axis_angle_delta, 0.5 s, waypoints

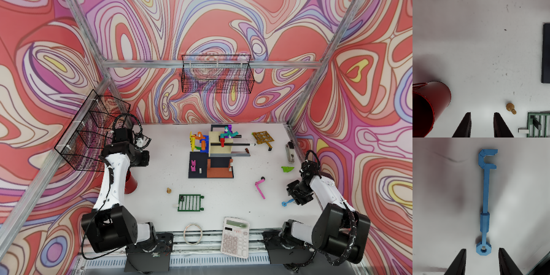R 172 -378 57, 4 -3 -100, -92 -39 -2, 33. L 309 347 201, 41 -5 -91, 0 -100 5, 22. Camera -123 65 890, 64 -2 -77, -2 -100 1

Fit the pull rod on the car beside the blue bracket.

right position: 0.0 -0.5 -4.2; rotation: 0.79 0.58 -0.22 4.2; gripper: 3.4
left position: 0.0 0.0 0.0; gripper: 2.3
